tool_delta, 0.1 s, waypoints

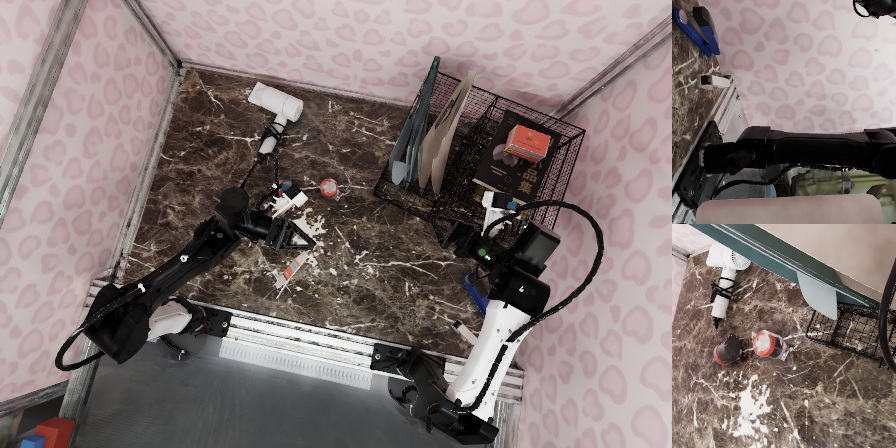R 245 788 143, -50 57 65, 76 64 2, 96. L -63 825 100, 94 8 -34, 2 -99 -16, 78. Camera 1068, 0 98 18, 100 0 0

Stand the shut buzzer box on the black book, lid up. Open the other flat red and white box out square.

R458451509516496502501 L500500500501500499489
